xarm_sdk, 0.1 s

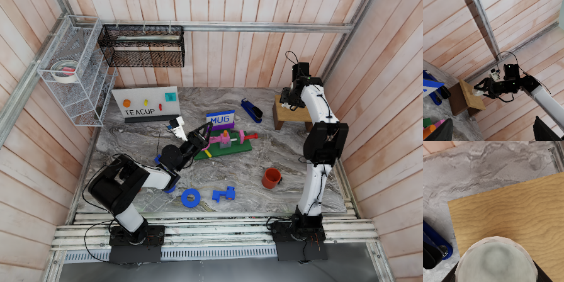R 536 -347 152, 46 -15 -87, -30 -95 0, 62. L 335 40 242, 74 -63 24, -48 -25 84, 77. Camera -180 50 950, 54 -3 -84, -3 -100 2
right.set_servo_cartesian([536.2, -347.2, 152.5, 179.9, -29.0, -17.4])
right.set_gripper_position(559)
left.set_servo_cartesian([335.0, 39.9, 241.8, 74.2, -29.5, 57.5])
left.set_gripper_position(697)

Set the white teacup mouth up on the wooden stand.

right.set_servo_cartesian([536.7, -346.4, 141.3, 180.0, -29.9, -17.5])
right.set_gripper_position(520)
left.set_gripper_position(694)
